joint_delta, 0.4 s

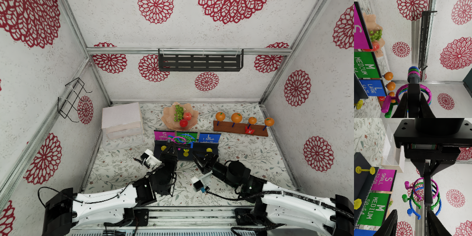R joints 60 56 27 21 7 -89, 191 -8 256, 59 80 -9, 4 8 100, 40. L joints -71 57 28 27 -60 -92, 229 91 279, 98 -17 -1, 1 0 100, 14. Camera -115 75 894, 63 -1 -78, 0 -100 0

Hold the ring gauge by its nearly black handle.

R499495503538501502501 L499500500501498499486
